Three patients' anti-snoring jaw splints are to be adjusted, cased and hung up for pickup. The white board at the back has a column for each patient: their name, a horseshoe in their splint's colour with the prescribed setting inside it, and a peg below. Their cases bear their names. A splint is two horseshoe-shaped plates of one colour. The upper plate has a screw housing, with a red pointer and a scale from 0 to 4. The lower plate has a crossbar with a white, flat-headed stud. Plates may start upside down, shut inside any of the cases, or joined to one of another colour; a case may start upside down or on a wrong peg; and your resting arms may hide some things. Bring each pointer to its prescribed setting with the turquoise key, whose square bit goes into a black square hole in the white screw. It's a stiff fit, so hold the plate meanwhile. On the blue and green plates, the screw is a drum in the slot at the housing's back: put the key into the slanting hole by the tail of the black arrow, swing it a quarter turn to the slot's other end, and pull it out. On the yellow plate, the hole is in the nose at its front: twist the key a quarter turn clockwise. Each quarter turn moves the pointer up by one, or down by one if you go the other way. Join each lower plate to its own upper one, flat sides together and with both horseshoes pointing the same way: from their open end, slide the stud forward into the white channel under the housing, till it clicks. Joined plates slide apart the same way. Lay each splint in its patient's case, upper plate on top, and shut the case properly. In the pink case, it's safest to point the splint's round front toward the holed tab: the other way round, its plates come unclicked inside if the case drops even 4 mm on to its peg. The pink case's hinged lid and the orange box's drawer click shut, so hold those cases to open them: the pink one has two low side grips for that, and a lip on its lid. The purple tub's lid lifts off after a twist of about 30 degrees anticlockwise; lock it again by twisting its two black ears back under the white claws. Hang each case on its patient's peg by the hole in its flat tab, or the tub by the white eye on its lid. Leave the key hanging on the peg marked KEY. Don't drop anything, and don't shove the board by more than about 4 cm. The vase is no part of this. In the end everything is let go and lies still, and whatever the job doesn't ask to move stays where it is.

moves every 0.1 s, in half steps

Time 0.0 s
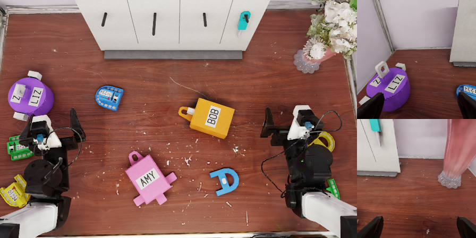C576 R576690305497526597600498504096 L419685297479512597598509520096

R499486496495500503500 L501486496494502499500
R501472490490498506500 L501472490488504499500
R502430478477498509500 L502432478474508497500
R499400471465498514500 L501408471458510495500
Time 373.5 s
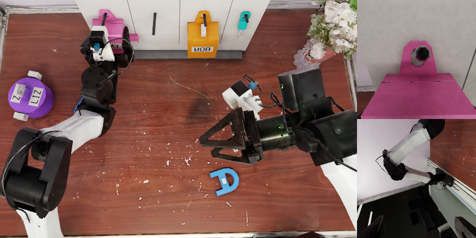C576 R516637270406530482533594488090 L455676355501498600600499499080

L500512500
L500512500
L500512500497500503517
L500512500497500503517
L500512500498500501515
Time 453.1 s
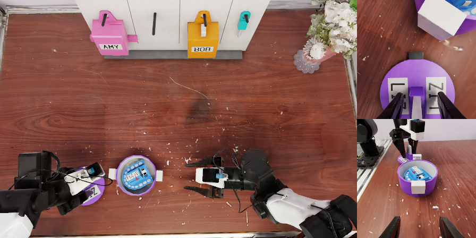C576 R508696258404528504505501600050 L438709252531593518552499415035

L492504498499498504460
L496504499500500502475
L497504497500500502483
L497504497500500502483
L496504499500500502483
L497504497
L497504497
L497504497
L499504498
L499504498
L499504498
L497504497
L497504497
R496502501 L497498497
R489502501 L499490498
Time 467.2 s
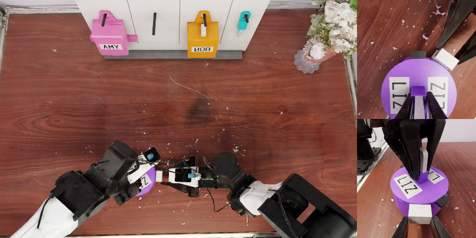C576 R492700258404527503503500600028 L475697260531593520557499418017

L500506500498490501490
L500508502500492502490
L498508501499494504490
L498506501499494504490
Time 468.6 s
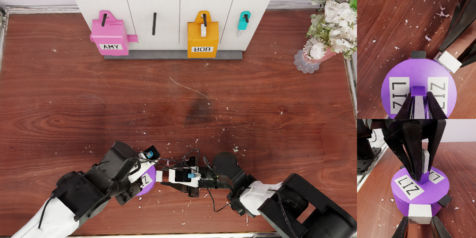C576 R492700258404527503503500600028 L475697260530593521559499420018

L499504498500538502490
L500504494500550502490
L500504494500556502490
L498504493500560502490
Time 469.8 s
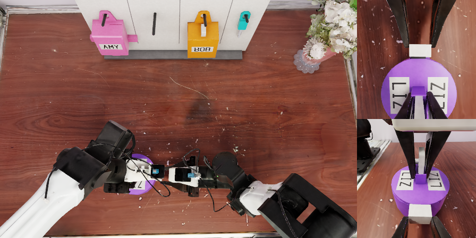C576 R492700258404527504503499600028 L475697260535593498496499400018

L497504489500522500490
L496504491500510500490
L496504493500504500490
L496504493500502500490
L496504493500498500490
L495504495
L495504495
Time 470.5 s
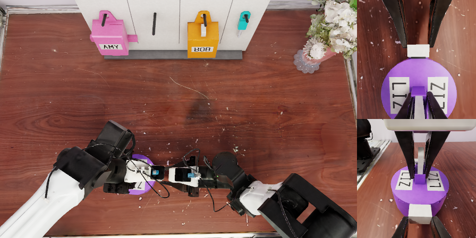C576 R492700258404527504503499600028 L475697260536593497495499400017

L495504495
L495504495
L495504495
L495504495
L495504495
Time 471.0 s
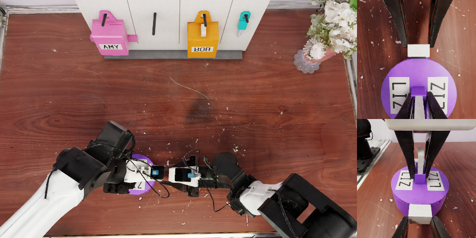C576 R492700258404527503503499600028 L475697260536593498496499400018

L495504495
R500500498500498500523 L495504495498500500528
R500500498500498500523 L495504495498500500528
R500500498500500500520 L495502495498502500524
R500502508500506498500 L500496498
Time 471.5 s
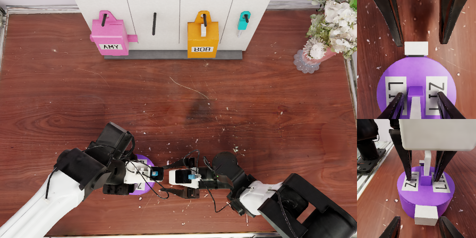C576 R492700256403526499499500600049 L475699259535594497496499400045

R501504513500508498500 L502494500
R501504513500508498500 L502494499
R501504513500508498500 L502492499
R501504511500506498500 L502492499
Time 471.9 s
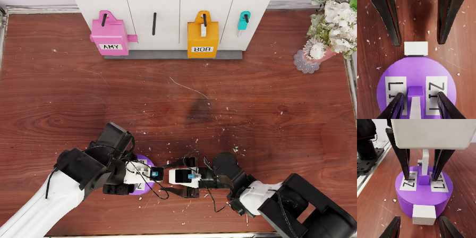C576 R492700257404526501501500600049 L475699259535594497495499400045

R511500507 L496478499
R522496503 L491462502
R545490501 L483430502
R565484498 L477406502
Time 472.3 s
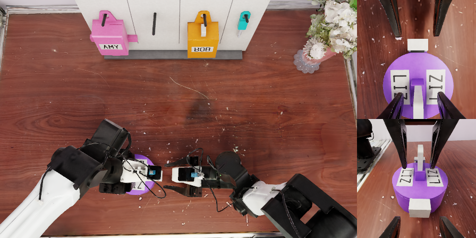C576 R495700259404528504504501600049 L473693260535594498495500400045

R560480493 L479386493500496500511
R545484485501494502500 L480380481495490505511
R523494481500492500500 L485396469491466518505
R513498481498492500500 L484416467489440534500
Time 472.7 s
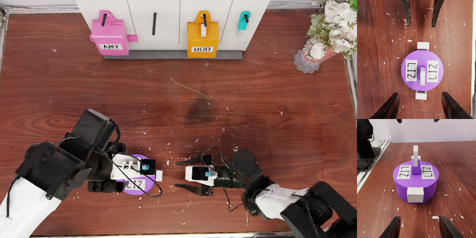C576 R502698259404527505505500600049 L472674261534594503502502400055

R508496485500492500500 L486450459495410542500
R506496485500494502500 L483472461507386545500
R505496487500494502500 L478494464524368535500
R505496489 L478492472542358521500
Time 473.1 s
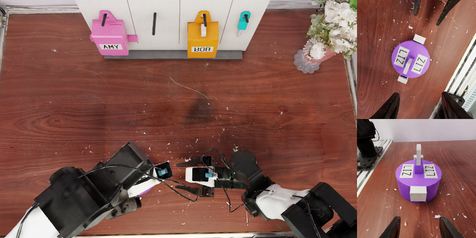C576 R502698258404527503504501600049 L474670251511598514541508409055

R504494491 L478492482561356497500
R503496495 L478498488571358481500
R503498497 L481508501579364458500
L488512514586370437500
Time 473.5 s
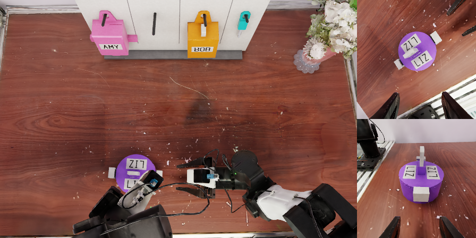C576 R502697257404526502502500600049 L473672244499591542581525448055

L492530523583388426500
L499542529577406423500
L507556539559434437500
L513558545543456451500
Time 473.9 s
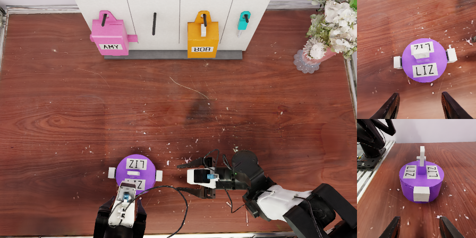C576 R502697257404526502502500600049 L470682243498576564598514486055

L517536546530474464500
L518518544522484477500
L515498537519488484500
L508494527517492492500
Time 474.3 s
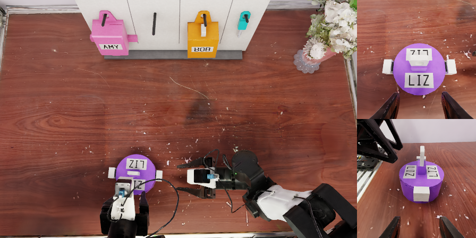C576 R502697257404526502502500600049 L473688247503572570600500496055

L499494518515496498500
L494496517514496502500
L490496516514496503500
L490494514513496505500
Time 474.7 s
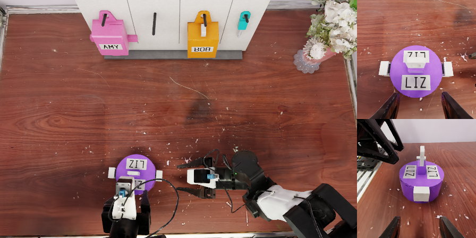C576 R502697257404526502502500600049 L474688248503570571600499497055

L491494512511496505500
L494496509507496504500
L495498505
L495500503
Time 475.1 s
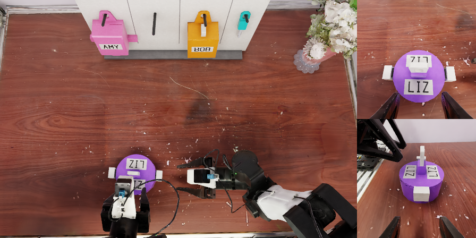C576 R502697257404526502502500600049 L473688249501567574600501498055

hold
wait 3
L502502500
L501504504
L501512511498504500500
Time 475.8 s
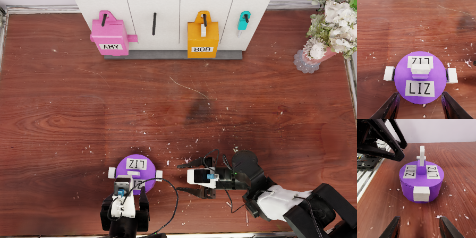C576 R502697257404526502502500600049 L472688250500567574600501499055

L504518517
L508524525500508500500
L515524529499510498500
L520518519499510496500
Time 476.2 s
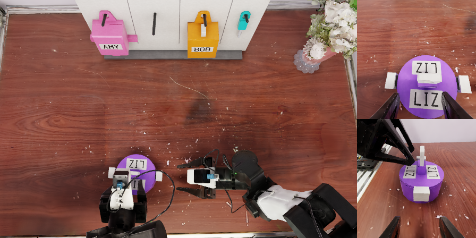C576 R502698257404526502502500600049 L470692254498566575600503500055

L525518517497510495500
L527518515497510495500
L520520518497510497500
L518514509495510495500
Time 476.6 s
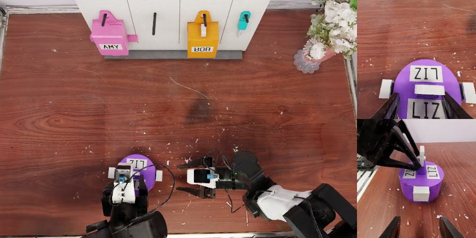C576 R502698257404526502502500600049 L470694258499566576600503499055

L521512507495510495500
L523510508495508495500
L520514509497508495500
L517512506497506495500
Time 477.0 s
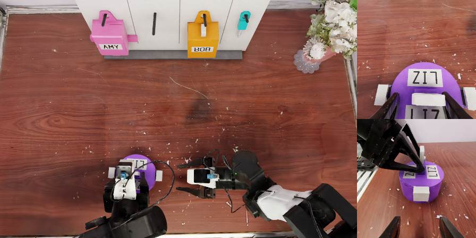C576 R502698257404526502502500600049 L471696259499566575600503498055

L517512504497508495500
L519508505497506495500
L517508504495506495500
L516508502495506497500
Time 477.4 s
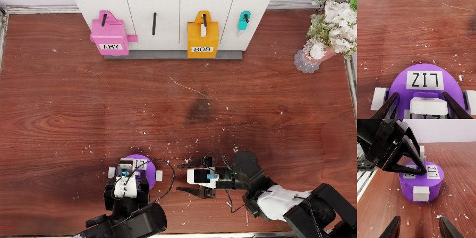C576 R502698257404526502502500600049 L471697261500566576600503498055

L516506500495506495500
L517504498497508497500
L515504498497506497500
L513504497497506497500
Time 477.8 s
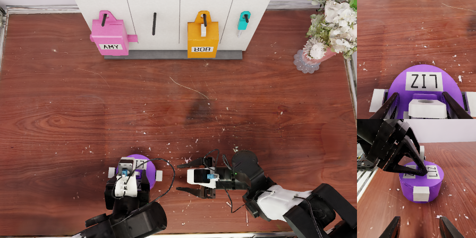C576 R502698257404526502502500600049 L472697261500566575600503498055

L513504497497506497460
L511504497497506497460
L509502496497504497463
L505502497497502497472
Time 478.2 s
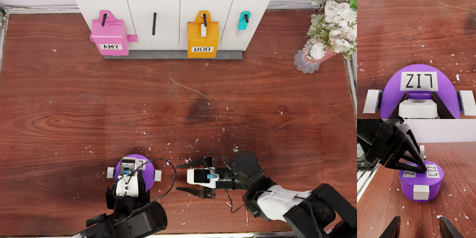C576 R502698257404526502502500600049 L472697261502566575600502496029

L505502497497502497472
L505502497497502497472
L505502497
L505502497
L505502497
L504502499
L502502499
L503502497
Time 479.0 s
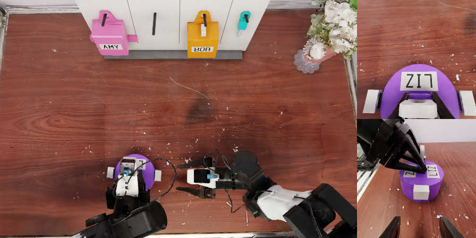C576 R502698257404526502502500600049 L473697261502566575600502496029

L503502497
L503502497
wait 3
R508492508502504500540 L502496499
R518484517501508502540 L502488499
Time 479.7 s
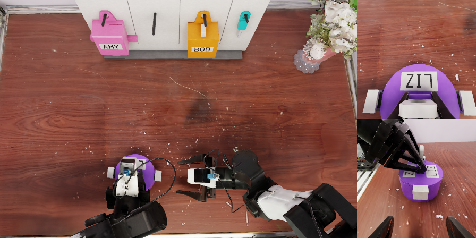C576 R503697258404526503503500600078 L473697261503567575600501495029

R543462540501518504522 L500462500
R562446555500524508500 L500436500
R578430567499530510500 L500406515
R584430567495530511500 L498382532510494502490
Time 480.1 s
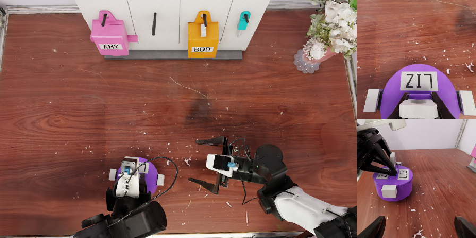C576 R512689268404522519518496598090 L475693259507571570600499492029

R587432563491530510500 L498384572511490505490
R587434565489528510500 L498398605512488509490
R584430569489528510500 L501418634512488511490
R582424575493528511500 L512432648509492513490
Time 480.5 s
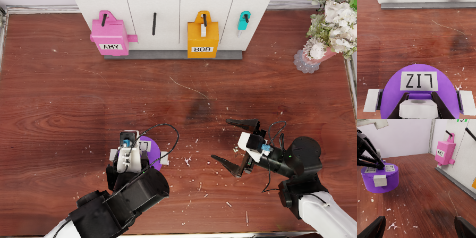C576 R530675282410516541541496591090 L477680274504573568600496498029

R577426569493526511500 L519432653510496511490
R574430566495526511500 L527424662513496505490
R554446549496518509500 L529418662517496504490
R536458536496512507500 L524420663517496504490
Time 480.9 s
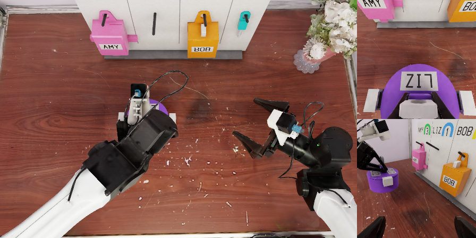C576 R542667293417512555555498584090 L482675294503574567600496500029

R514472516497504505500 L520424658516496508490
R502480507 L514430654516494510490
R498484501 L505444633516494510490
R498484501 L498458615514494512490
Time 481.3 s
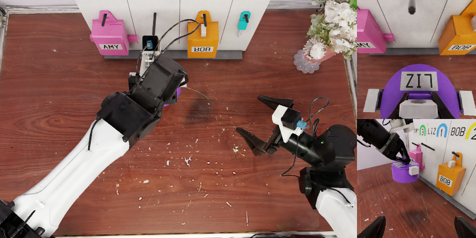C576 R544665294419512557557500582090 L489668320504572569600494499029

R498484501 L487472577511494513490
R498482501 L482476555512492511490
R498484501 L479476532512492511490
R498488501 L481470524512492509490
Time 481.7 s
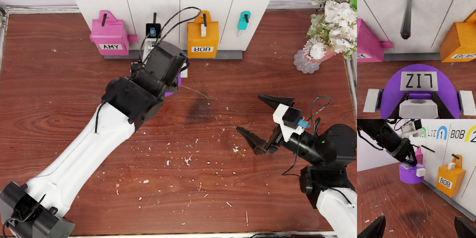C576 R544663295418511556557500582090 L489670326504573568600496499029

R498496501 L481464524515492508490
L481462526515490508490
L481462526515490508490
L479462526516490508490
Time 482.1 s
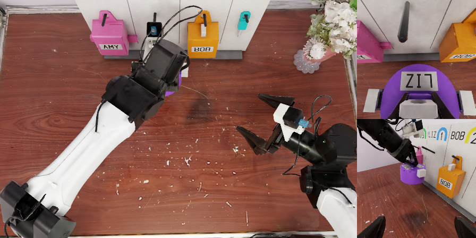C576 R544663295418511556556500583090 L489669326504573568600496498029

L478468523515490508490
L477480517513490507490
L482482514511490507490
L489484510509494504490
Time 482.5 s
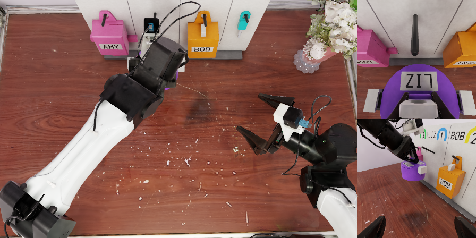C576 R544663295418511556556500583090 L487666328500570571600500501029

L496488507506496501490
L501492504
L502496500
hold
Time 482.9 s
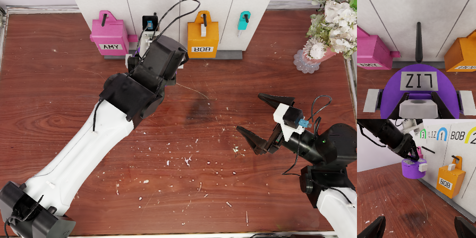C576 R544663295418511556556500583090 L486665329498568573600500502029

L502502499
L503504497
L503504497
L503504497
L500504498
L500504498
L500504498
L503504497
L500504498
L500504498
hold
L502498500
L501494502
L502482509
L502470517
L502468523498500501490
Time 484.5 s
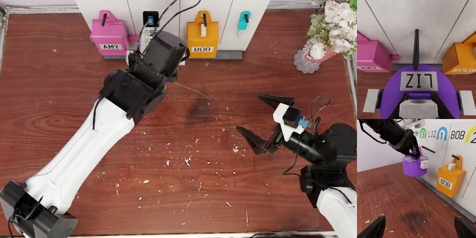C576 R544663295418511556556500583090 L487661331499567574600499502028

L496478526
L493498521493498504490
L490516514490500506490
L491522510490500506490
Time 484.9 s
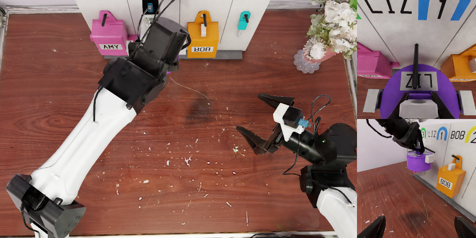C576 R544663295418511556556500583090 L487659335498567574600499504028

L494518507493502504490
L496510507495502503490
L497504505
L497502505
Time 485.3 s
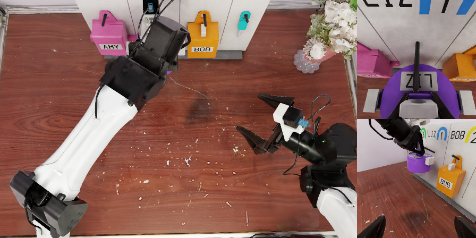C576 R544663295418511556556500583090 L487660336498568573600499504028

L497502503
L497504503
L498504501
L498504500
